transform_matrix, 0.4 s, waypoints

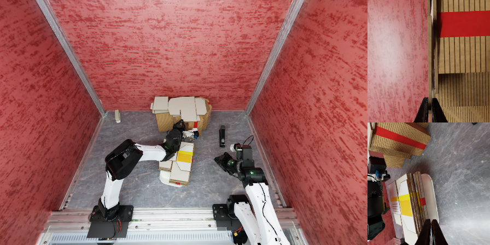R 206 -226 169, 59 45 -67, -31 -65 -70, 0. L 447 -46 189, 98 -21 -2, -1 4 -100, 3. Camera -156 -41 891, 65 -2 -76, -2 -100 1
right matrix: 0.747 -0.306 0.591 0.206 -0.618 -0.647 0.447 -0.226 0.245 -0.699 -0.672 0.169; gripper: 0.000
left matrix: -0.206 -0.009 0.979 0.447 -0.978 0.037 -0.206 -0.046 -0.034 -0.999 -0.017 0.189; gripper: 0.003

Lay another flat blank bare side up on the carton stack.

left matrix: -0.261 0.005 0.965 0.309 -0.965 0.030 -0.261 0.002 -0.031 -1.000 -0.003 0.226; gripper: 0.000
